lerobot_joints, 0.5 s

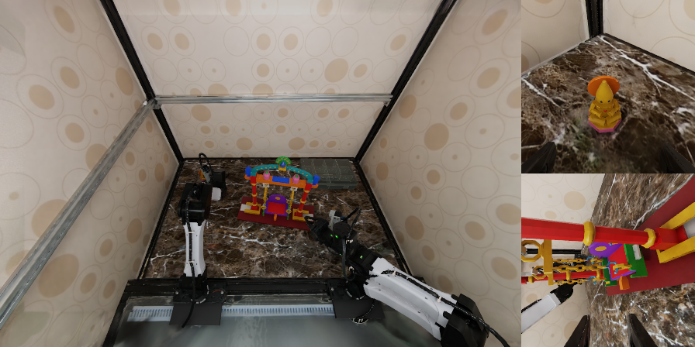R joints 40 39 12 5 6 82, 233 -142 153, 78 50 -37, -21 -34 -91, 29. L joints -4 131 74 25 -39 -23, 558 360 40, 70 57 -42, 63 -77 1, 84. Camera -126 71 897, 65 -2 -76, -2 -100 0
{"right_j1.pos": 39.5, "right_j2.pos": 38.8, "right_j3.pos": 12.4, "right_j4.pos": 4.6, "right_j5.pos": 5.6, "right_j6.pos": 81.6, "right_grip.pos": 32, "left_j1.pos": -3.8, "left_j2.pos": 131.1, "left_j3.pos": 74.0, "left_j4.pos": 24.8, "left_j5.pos": -39.1, "left_j6.pos": -23.4, "left_grip.pos": 93}

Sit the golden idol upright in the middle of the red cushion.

{"right_j1.pos": 39.4, "right_j2.pos": 38.8, "right_j3.pos": 12.3, "right_j4.pos": 4.6, "right_j5.pos": 5.5, "right_j6.pos": 81.1, "right_grip.pos": 33, "left_j1.pos": -1.2, "left_j2.pos": 134.9, "left_j3.pos": 77.0, "left_j4.pos": 27.9, "left_j5.pos": -33.2, "left_j6.pos": -19.6, "left_grip.pos": 94}
